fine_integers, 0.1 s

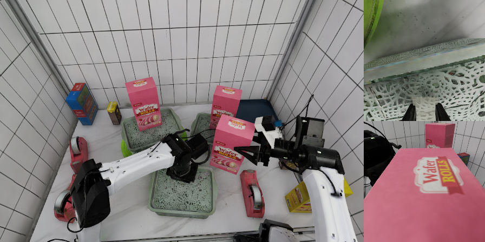R 238 -209 324, 45 87 -21, 88 -47 -2, 61. L 224 -25 114, 9 -5 -99, -34 -94 2, 22. Camera -94 -15 818, 66 -2 -75, -6 -100 -2
23813,-20868,32448,-17472,-10347,-13991,6067,22422,-2521,11438,30523,-5390,1498,2235

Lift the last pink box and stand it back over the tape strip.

23794,-20857,32467,-17466,-10358,-14001,5024,22682,-2248,11247,30787,-5462,1722,1616
